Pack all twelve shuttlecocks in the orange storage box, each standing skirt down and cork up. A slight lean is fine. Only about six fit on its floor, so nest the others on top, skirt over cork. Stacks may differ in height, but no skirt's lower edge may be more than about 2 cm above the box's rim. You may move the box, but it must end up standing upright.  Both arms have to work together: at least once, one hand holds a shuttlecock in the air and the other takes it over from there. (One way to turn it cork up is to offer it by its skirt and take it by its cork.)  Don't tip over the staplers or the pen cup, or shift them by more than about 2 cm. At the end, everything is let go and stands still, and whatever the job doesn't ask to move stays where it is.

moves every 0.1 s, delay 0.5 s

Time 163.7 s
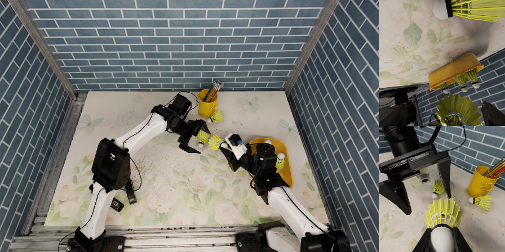C555 R535687362439531572573487567025 L516700372571569488548465581087

R537515472471515494500 L464497534521508519500
R536514472472515494500 L468507536519508521500
R534515472472515494500 L472520536517508522500
R532515471472514494500 L475526536517508522500
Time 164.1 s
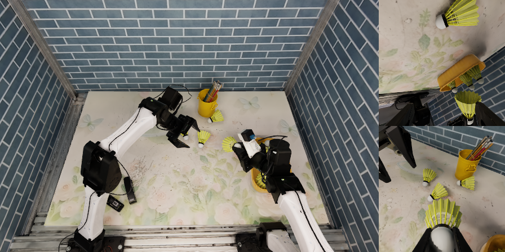C555 R546683358451547574582495557025 L504692372563578495557458570072

R531514471472515495500 L480531534517507522500
R530512471473515495500 L484532534519507521500
R528510471473515495500 L491533535521507520500
R526509471474515495500 L497532535522507519500
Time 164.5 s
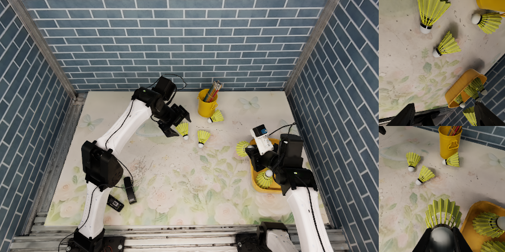C555 R558681354466564569590501543025 L496689383551586510568453556071

R519510474479512497500 L500526527517505515500
R516511475480511498500 L503524523515505513500
R514510476482510498500 L503521520514504511500
R514507479483510498500 L502520519514503511500
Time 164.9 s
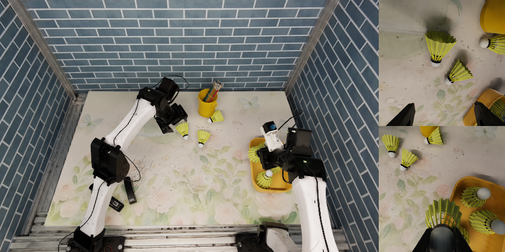C555 R568681351480578559596503528025 L490698393535592519581460544071

R512506480485509498500 L502519517513503510500
R508506481488507499500 L503514514510502507500
R506506482489506500500 L503511511509502506500
R506506483489505500500 L502510510508501506500
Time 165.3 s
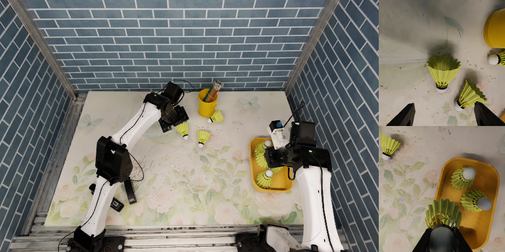C555 R574681348490588547599502517025 L489706400524592530588466533071

R506506485490505500500 L501512507508501506500
R506506485490505500500 L502512506507501506500
R505505484490505500500 L502512505507501506500
R505504485490505500500 L503508507508501505500
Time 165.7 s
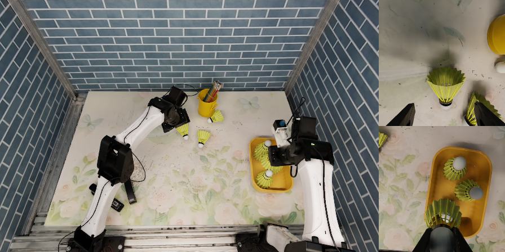C555 R577681346496591540600500509025 L490711403519591537591470528071

R504505485491503500500 L502506506507501504500
R503506486492502501500 L501504504506500503500
R501506486493502501500 L501500504505500502500
R500505487494501501500 L501499503504500502500
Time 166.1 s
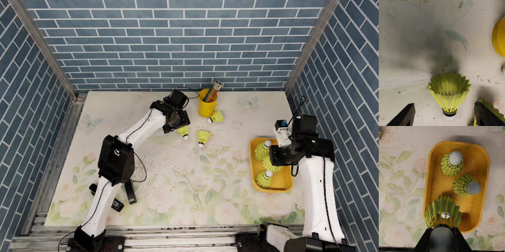C555 R578681345498593536600500506025 L489715404515590540593473525071

R500505488494501501500 L502497503504500502500
R500505488494501501500 L502497503504499502500
R500504489495501501500 L502497502503499501500
R500503492496501500500 L501498501
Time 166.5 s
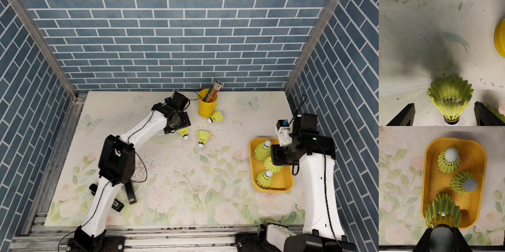C555 R580680345499594534600500503025 L490717405514590542594475523071

R500502496
R500501498
L499498500
L500498500
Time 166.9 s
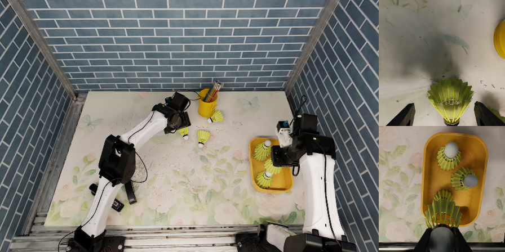C555 R580681343499595531600500503025 L490717406513589544594475522071

L500498500
L500497500
L500498500
L500498500
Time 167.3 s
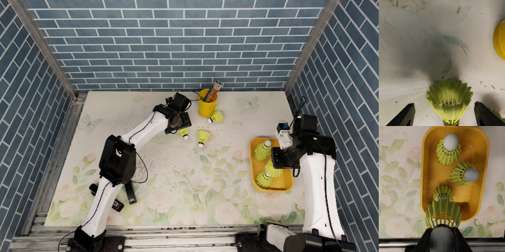C555 R580682341499596528600500502025 L490717406512588545594476522071

L500498500
R501512504505499501500 L504496490501498500500
R502524506509499502500 L509494481501496500500
R501536505509499502500 L513490473501495499500
R499536507508498501500 L517481472503494498500
R498533511508498501500 L513492491504495497500
R499533511507498500500 L507507509504495498500
R498527510506498500500 L503521520503497498500
R498520509506498500500 L500531523502497500500
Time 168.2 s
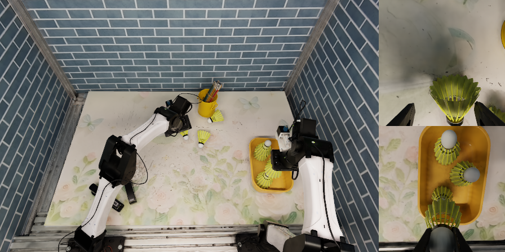C555 R581687341500596529600500500025 L491720402509590544594478525071

R499510509506498500500 L499532520
R499505507505498501500 L500525517
R498501505504498501500 L501512513
R497502503503498501500 L501504512
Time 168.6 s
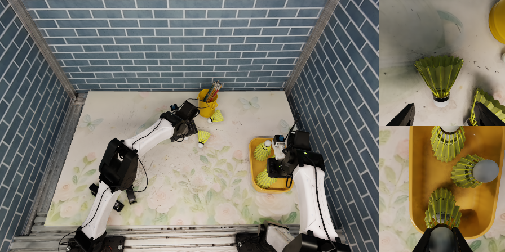C555 R581699340499595531600501500025 L496718397511588546593475526071

R496502501502498501500 L500503510
R496502501502498501500 L498505508
R496502500502498501519 L498506507500499501494
R497501500501498501519 L497506506500499501494
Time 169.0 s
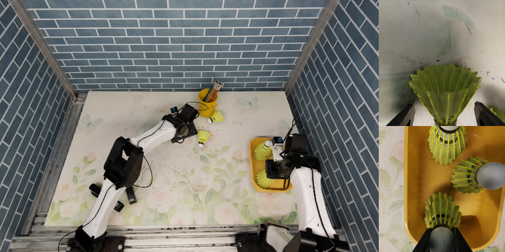C555 R581702342500594533600500500025 L496726400509589546593476528071

R498501500501499501512 L497506503499499501488
L498504500499500501488
L499501499499500500488
L500500499500500500488
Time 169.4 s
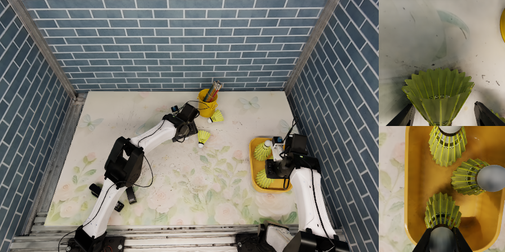C555 R581703342500594535600500500027 L497726402510588547593474528069

L500500498500500500488
L500500499500500500488
L500500499500500500488
L500500499500500500494
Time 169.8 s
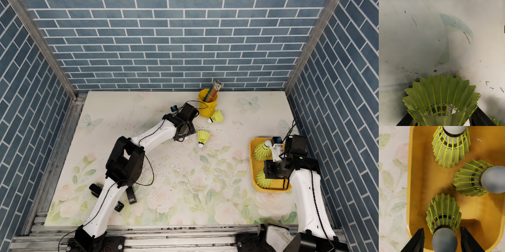C555 R580703343498593536600501501042 L496727403509588547592475529053

L500500498500501500494
R499488500500499500500 L500500498500500500494
R498476499501498500500 L500500499500500500504
R487467498504494501500
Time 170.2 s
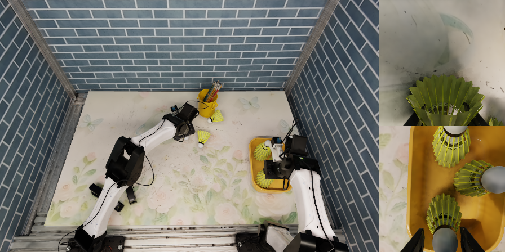C555 R580703343498593536600501501042 L496727403509588547592475529044

R476464496508490501500
R466472492509487502500 L500486498499500499500
R461479490509485503500 L500473497498500499500
R463486491508486503500 L505462488493499494500
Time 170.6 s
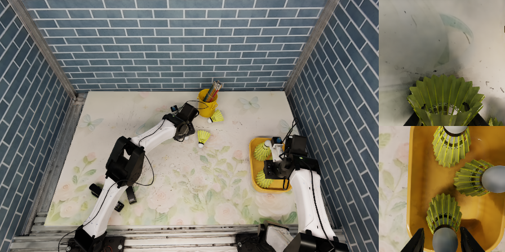C555 R580702342498593536600501502042 L496727403509588547592475529044

R465493492507488504500 L511452481490499488500
R476499494504492503500 L510459481491499488500
R477498496505493503500 L513464471488498486500
R475495499508492503500 L517465465486497483500
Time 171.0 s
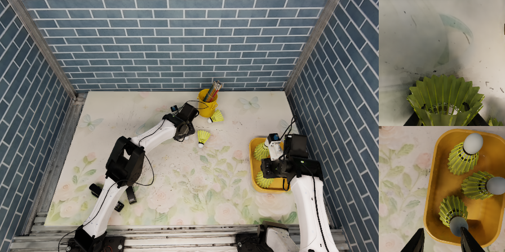C555 R573693342494589545599501513042 L496727403509588547593475529044

R470494498510489503500 L522465459484497481500
R471493499511489504500 L524466455483496480500
R473492501511490504500 L525472450481496481500
R473493502511490504500 L527477448479497482500
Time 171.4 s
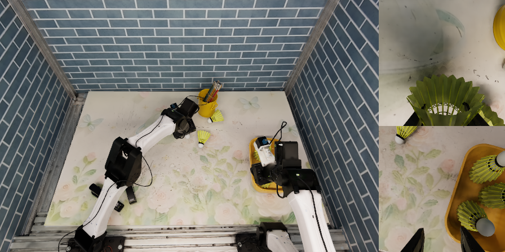C555 R563690339485585550596501528042 L498720400514590540591472532044

R473492503512489504500 L527479448478496483500
R475492503513489504500 L526479449477496484500
R477491505513489504500 L524477448477496485500
R477491505513488504500 L524475448476496485500
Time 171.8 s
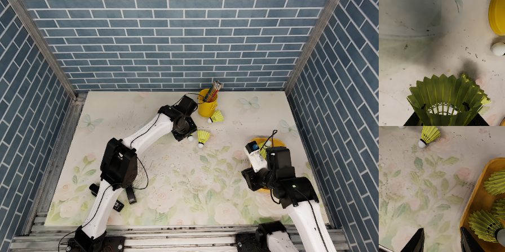C555 R554689336475580555591500541042 L502714391526592529584464541044

R477491506514487504500 L523474448476495486500
R478492507514486503500 L523474448475495486500
R479493508514485503500 L523474448475495488500
R480492509514486503500 L522474450475496489500
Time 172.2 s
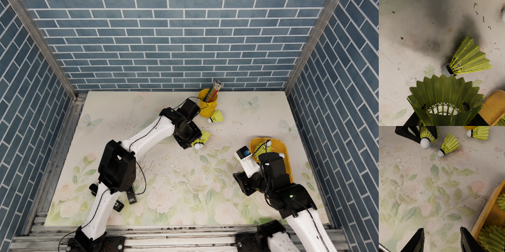C555 R545689334464573558584498554042 L509712378537592513576462552044

R484491508512489503500 L517476461480497491500
R487491508511490503500 L513477465482498492500
R489491508511490503500 L510478468483498493500
R491493507510491503500 L510477469484498493500
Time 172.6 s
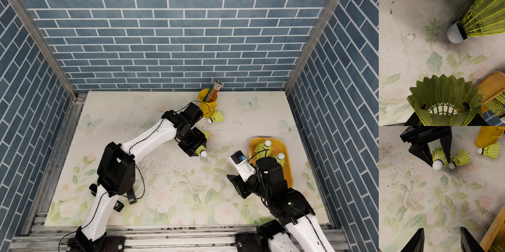C555 R540688334455565561577494564042 L515709366547588497569466564044

R493494507509492503500 L510477470486499494500
R494492506507494502500 L508478475489500494500
R494492505506495502500 L507479478490500495500
R495493505506495502500 L506480479491500495500
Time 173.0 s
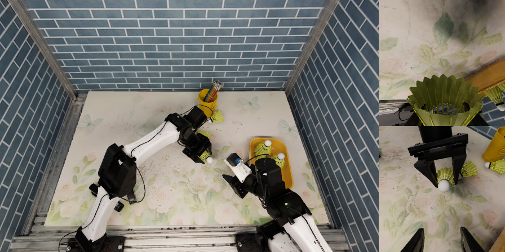C555 R535689335446559560569490571042 L520707357552584484564473572044

R496495505505496502500 L506480480491500495500
R497497505505496502500 L507480479491500495500
R496496505505496502500 L508478480491500495500
R497496505504496501500 L507478481492500495500
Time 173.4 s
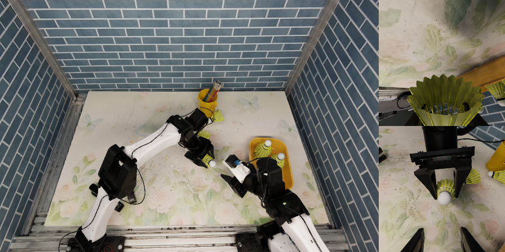C555 R534689336441555559564487576042 L522706352555580478562479576044

R497496504503498501500 L505479484494501495500
R498496504503499501500 L504480486495501496500
R498496504 L503480488496501496500
R499496503 L503481489496501496500
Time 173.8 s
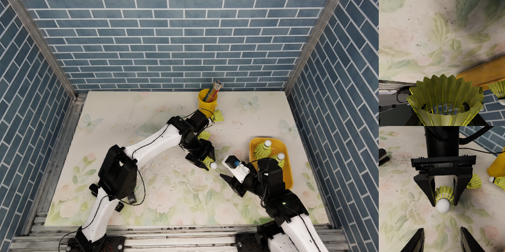C555 R533688336438552559561485578042 L523706349556578474561483578044

R499497503 L503481489496502496500
R499498502 L503481489497502496500
L502482490497501496500
L502485493499501497500
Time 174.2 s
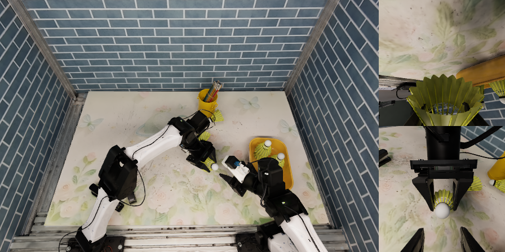C555 R533688337437551559560484578042 L524705348557577472560485579044

L501491497
hold
L500504501
L501504502
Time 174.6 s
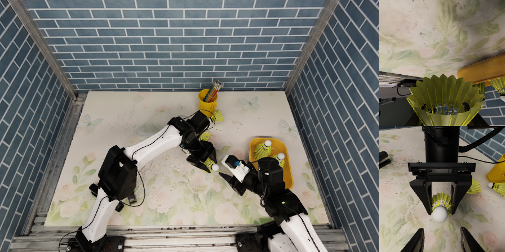C555 R532687337436549559560483578042 L525704346558576470560485579044

L501503502
L501503502
L500504502
L500505501
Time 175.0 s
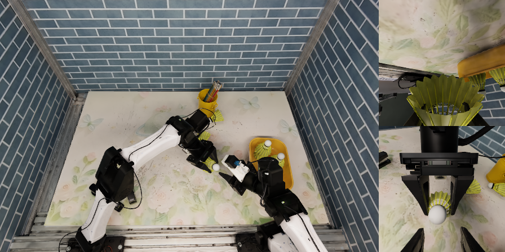C555 R532687338436549559560483578042 L525700344560574469560484578044

L500505501
L500505501
L500505501
R491506505 L500505501
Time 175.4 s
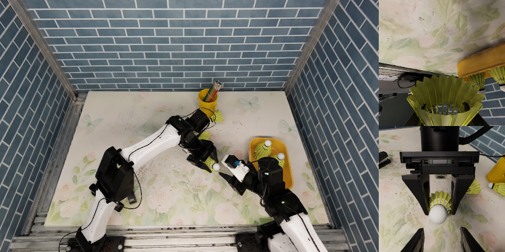C555 R532687338436549559560483578042 L525699344560574469560484578044

R482512510 L500505501
R481514513 L500504501
R486511516 L500503501
R494501516503504501500
R496497513503504502500
R498494509504503502500
R499496505503502501500
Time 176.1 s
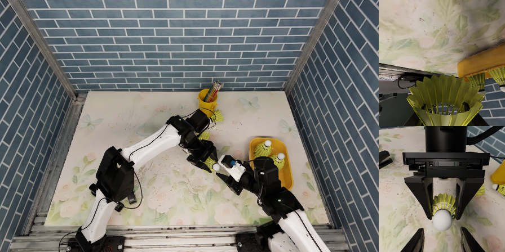C555 R528690338435551557557484580042 L525700344560574469560484578044

R500498503
R500500502
R500500501500502500494
R501501501500502500494
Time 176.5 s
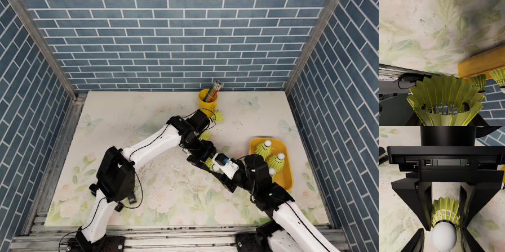C555 R526694342436552557558484580042 L525700344559574469560485578044

R501501501500502500488
R501500501500501500488
R501499501500501500488
R500498500500500501488
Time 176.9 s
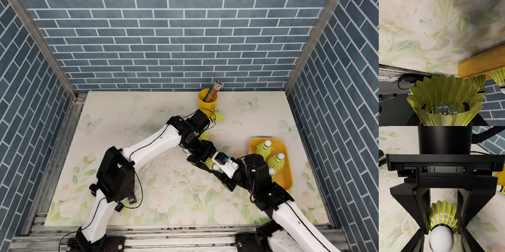C555 R525693342436551558559483579041 L525700345559574469560485578044

R500499500500500501488
R500499500500500501488
R500499500500500501494
R500499500500500500494
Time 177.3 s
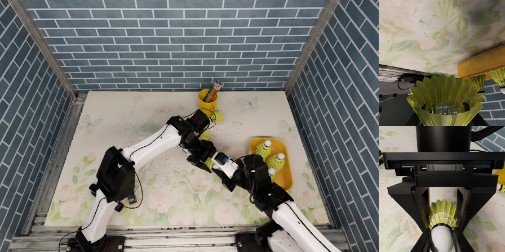C555 R525693343437551559560483579026 L525700345559574469560484578044

R500499500500500501494
R500499500500500500504
hold
hold
